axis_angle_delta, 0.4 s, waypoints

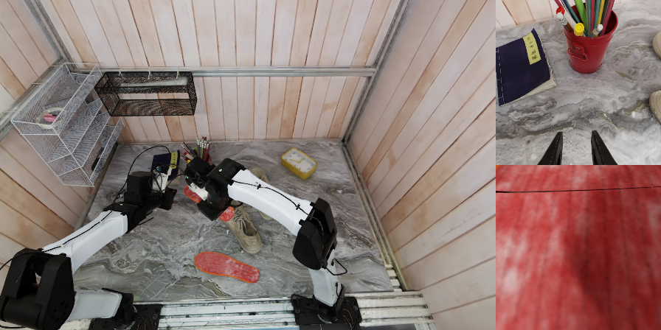R 264 35 177, 19 18 -96, 76 -65 3, 16. L 376 207 127, 73 -24 -64, -31 -95 0, 30. Camera -134 -55 869, 64 -3 -76, -3 -100 0

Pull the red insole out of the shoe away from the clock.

right position: 0.0 3.9 -0.9; rotation: 0.08 0.17 0.98 8.0; gripper: 0.0
left position: -1.1 6.0 3.0; rotation: -0.14 -0.52 0.84 12.7; gripper: 3.0
